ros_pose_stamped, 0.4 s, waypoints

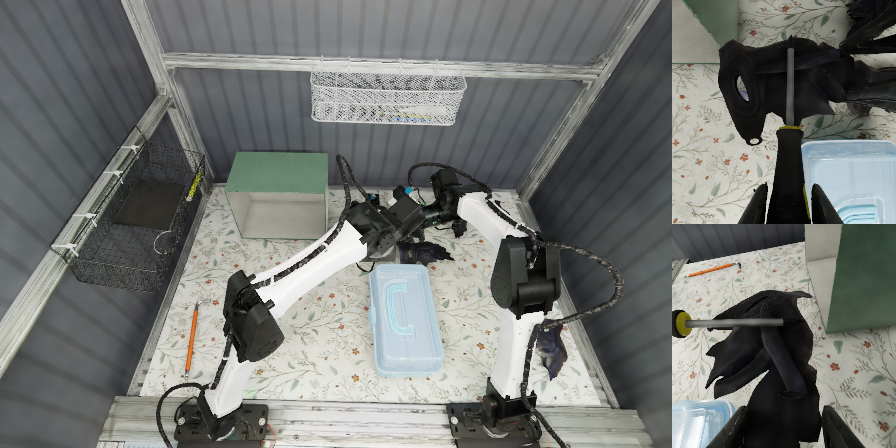R 433 -94 172, 2 87 -49, 99 -10 -13, 45. L 333 -28 222, 51 0 -86, -3 -100 -1, 25. Camera -114 58 877, 62 -1 -78, -1 -100 1
right_pose: {position: {x: 0.4329, y: -0.0943, z: 0.1715}, orientation: {x: -0.662, y: -0.552, z: -0.335, w: 0.381}}
right_gripper: {position: 0.0451}
left_pose: {position: {x: 0.3326, y: -0.0281, z: 0.2223}, orientation: {x: -0.964, y: 0.014, z: -0.266, w: 0.002}}
left_gripper: {position: 0.0254}

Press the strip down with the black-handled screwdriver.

right_pose: {position: {x: 0.4335, y: -0.0944, z: 0.1721}, orientation: {x: -0.662, y: -0.552, z: -0.336, w: 0.379}}
right_gripper: {position: 0.0346}
left_pose: {position: {x: 0.3338, y: -0.0287, z: 0.2217}, orientation: {x: -0.963, y: 0.014, z: -0.270, w: 0.001}}
left_gripper: {position: 0.0144}
